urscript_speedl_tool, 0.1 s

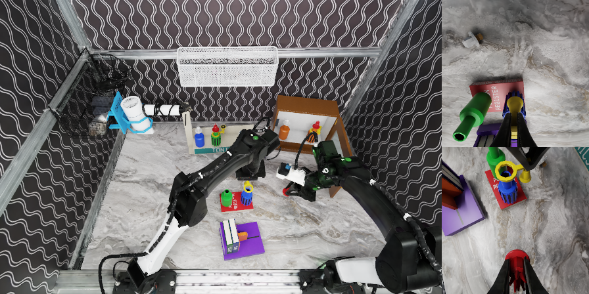R 235 733 387, -51 84 16, 30 1 95, 16. L 96 756 452, 0 99 14, 100 0 1, 7. Camera 888, -1 78 62, 100 1 0

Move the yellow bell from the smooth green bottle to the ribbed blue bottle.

speedl(in_tool([0.000, 0.000, 0.000, 0.00, 0.00, 0.00]), a=5) # right
rq_move(255) # right
speedl(in_tool([0.004, 0.004, -0.006, 0.00, 0.00, 0.00]), a=5) # left
rq_move(255) # left
